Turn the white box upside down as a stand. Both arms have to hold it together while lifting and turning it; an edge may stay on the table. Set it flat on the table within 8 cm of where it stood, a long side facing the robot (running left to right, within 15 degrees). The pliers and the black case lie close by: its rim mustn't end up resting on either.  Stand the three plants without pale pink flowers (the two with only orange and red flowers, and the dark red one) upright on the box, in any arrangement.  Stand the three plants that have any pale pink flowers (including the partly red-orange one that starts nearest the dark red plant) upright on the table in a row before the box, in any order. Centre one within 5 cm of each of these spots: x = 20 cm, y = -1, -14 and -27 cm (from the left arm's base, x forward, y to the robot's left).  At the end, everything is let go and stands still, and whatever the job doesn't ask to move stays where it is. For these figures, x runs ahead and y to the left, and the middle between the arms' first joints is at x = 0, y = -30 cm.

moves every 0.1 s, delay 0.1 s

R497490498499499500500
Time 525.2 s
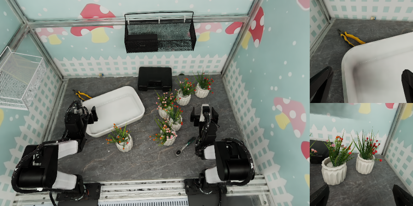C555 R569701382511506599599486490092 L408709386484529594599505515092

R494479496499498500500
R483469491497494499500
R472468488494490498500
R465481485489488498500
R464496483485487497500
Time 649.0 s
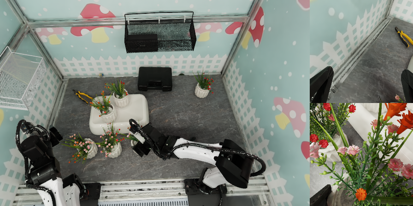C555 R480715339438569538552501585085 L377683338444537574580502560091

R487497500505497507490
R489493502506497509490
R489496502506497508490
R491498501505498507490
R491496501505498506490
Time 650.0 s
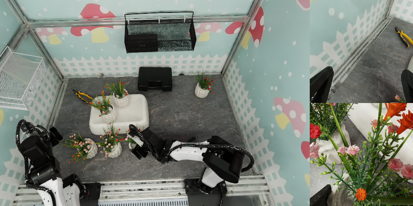C555 R476722339434565539551501586085 L377683338444537574580502560091

R499500497502498502490
R499500497502498501490
R499500497502498501490
R500500497
R500500497
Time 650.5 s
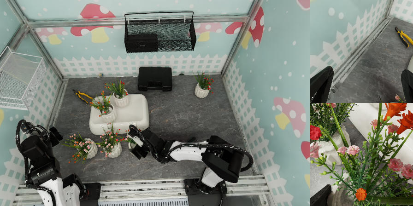C555 R476722339434564539551500586085 L377683338444537574580502560091

R500500497
R500500497
R501500498
R501500498
hold
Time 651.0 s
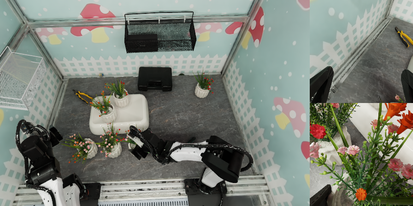C555 R476722339433563539550500587085 L377683338444537574580502560091

hold
R501500499499499500514
R501500499499499500507
R501500500500500499506
hold
hold
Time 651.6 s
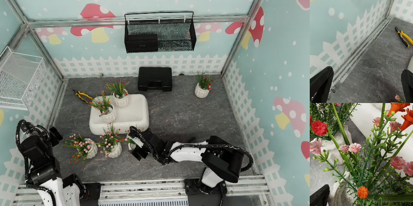C555 R476722338433563538549500587091 L377683338444537574580502560091

hold
R513484492500503501500
R526470483500506501500
R536468480500511501500
R541478484499516499500
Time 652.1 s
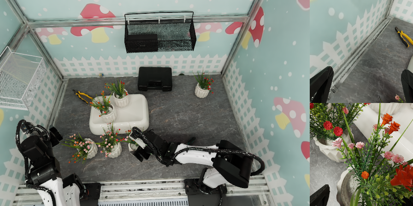C555 R480714334431560540550500587091 L377683338444537574580502560091

R548498493496521495500
R554508500495524493500
R555508509496526494500
R554507514497526495500
R553507519497525496500
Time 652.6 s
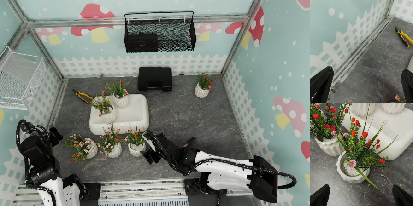C555 R495706332439560552565501576091 L377683338444537574580502560091

R553508523497524496500
R551507526498522496500
R548506526498520496500
R545506526498518497500
R543505526498517497500
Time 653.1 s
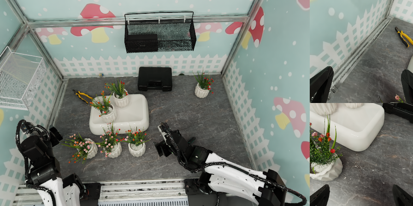C555 R513706342456561566583501555091 L377683338444537574580502560091

R539505525498514498500
R536505525498512498500
R534503526498510498500
R531502527499509499500
R529500530499508499500
